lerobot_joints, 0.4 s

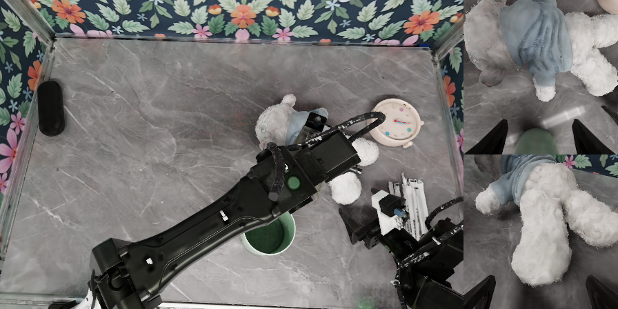R joints -24 84 7 38 -49 -32, 279 -293 45, 77 48 -43, 54 -84 2, 94. L joints -56 132 129 -65 -12 -32, 328 -121 151, 38 -20 -90, -38 -92 4, 71. Camera 156 0 762, 31 2 -95, 4 -100 -1
{"right_j1.pos": -24.2, "right_j2.pos": 83.9, "right_j3.pos": 7.1, "right_j4.pos": 38.1, "right_j5.pos": -48.9, "right_j6.pos": -32.3, "right_grip.pos": 98, "left_j1.pos": -56.3, "left_j2.pos": 131.6, "left_j3.pos": 129.1, "left_j4.pos": -64.8, "left_j5.pos": -11.6, "left_j6.pos": -32.1, "left_grip.pos": 74}

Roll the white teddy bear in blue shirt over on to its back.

{"right_j1.pos": -23.4, "right_j2.pos": 83.6, "right_j3.pos": 7.1, "right_j4.pos": 40.8, "right_j5.pos": -50.4, "right_j6.pos": -32.0, "right_grip.pos": 100, "left_j1.pos": -57.9, "left_j2.pos": 138.7, "left_j3.pos": 131.8, "left_j4.pos": -65.1, "left_j5.pos": -13.8, "left_j6.pos": -36.8, "left_grip.pos": 73}
